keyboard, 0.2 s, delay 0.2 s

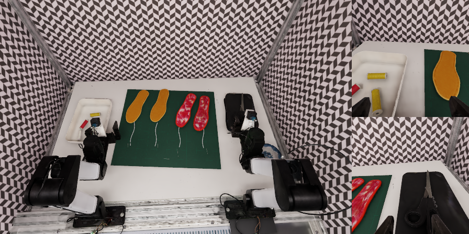R 307 753 475, 4 21 98, 100 1 -4, 44. L -320 770 450, -9 20 98, 100 -2 10, 93. Camera 877, 1 84 54, 100 -1 0

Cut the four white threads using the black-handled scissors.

R> d12 f8 s5 k3 e2 x1
